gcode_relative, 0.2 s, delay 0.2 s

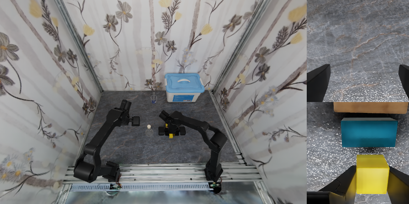R 249 -74 48, -3 -2 -100, -1 -100 2, 22. L 291 235 165, 36 -1 -93, -1 -100 0, 64. Camera -121 64 894, 63 -1 -77, -1 -100 0

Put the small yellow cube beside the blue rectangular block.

T1 G91 G1 X0.2 Y0.0 Z-7.3 A0.0 B0.0 C0.0 S15.1
T2 G91 G1 X0.0 Y0.0 Z0.0 A0.0 B0.0 C0.0 S64.5
